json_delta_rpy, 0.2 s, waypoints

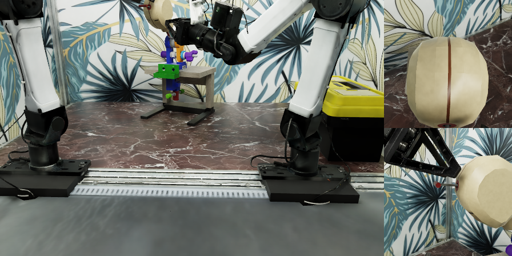R 282 21 350, 61 74 28, 77 -64 1, 31. L 347 109 423, 75 -39 -53, -45 -89 1, 49. Camera -658 -73 354, 95 4 -32, 4 -100 0

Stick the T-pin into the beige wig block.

{"right": {"position": {"x": 0.0, "y": -0.1, "z": 0.1}, "rotation": {"roll": 0.0, "pitch": 0.1, "yaw": 0.0}}, "left": {"position": {"x": -9.8, "y": 4.1, "z": -7.2}, "rotation": {"roll": 1.4, "pitch": 1.7, "yaw": -0.5}, "grip": 0.53}}
